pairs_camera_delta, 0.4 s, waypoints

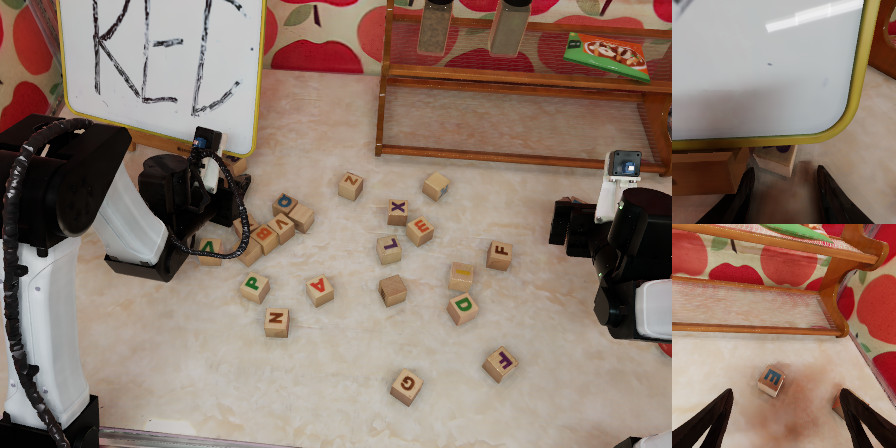R 375 -24 791, 24 -49 84, 97 7 -24, 95. L -175 -77 918, 32 -48 82, 93 29 -20, 50. Camera 712, 1 -59 -81

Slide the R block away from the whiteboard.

R: position x=+0 y=+0 z=+0 | L: position x=+1 y=-9 z=+6 rotation rx=+0.0 ry=+0.0 rz=-0.1 grip=-1
